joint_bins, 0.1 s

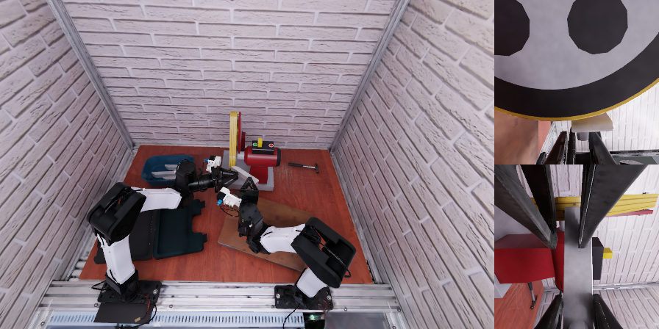R joints 50 90 32 62 53 -91, 344 -102 218, 100 -4 3, -3 -3 100, 27. L joints -29 109 58 50 45 -84, 376 -43 211, 27 -96 -1, -6 -3 100, 20. Camera -132 -80 887, 65 -1 -76, 2 -100 3

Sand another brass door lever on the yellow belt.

128 128 128 128 128 128 0 128 128 128 128 128 128 41
